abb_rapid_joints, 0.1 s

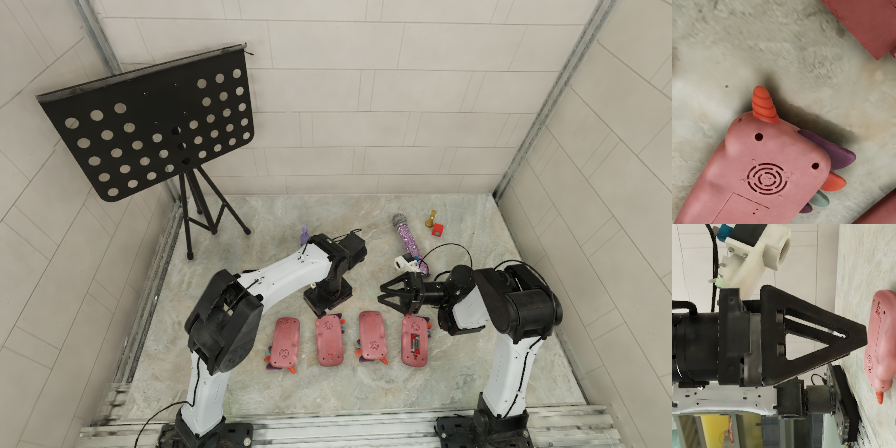R joints 7 116 32 89 -82 95, 292 -101 137, 0 100 -2, -2 -2 -100, 51. L joints -43 116 93 -66 -1 -81, 280 39 91, 1 -1 -100, 60 -80 1, 48. Camera -106 53 902, 63 -4 -78, -3 -100 3
T_ROB_R: MoveAbsJ [6.7,115.7,31.7,88.5,-82.5,95.4], vmax, fine, tool0;
T_ROB_R: g_MoveTo 51.2;
T_ROB_L: MoveAbsJ [-43.2,115.8,92.5,-66.1,-0.7,-80.7], vmax, fine, tool0;
T_ROB_L: g_MoveTo 48.1;

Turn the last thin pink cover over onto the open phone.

T_ROB_R: MoveAbsJ [9.7,115.4,32.6,85.9,-79.5,94.4], vmax, fine, tool0;
T_ROB_R: g_MoveTo 51.5;
T_ROB_L: MoveAbsJ [-39.3,121.3,99.3,-67.9,-0.1,-103.6], vmax, fine, tool0;
T_ROB_L: g_MoveTo 47.0;
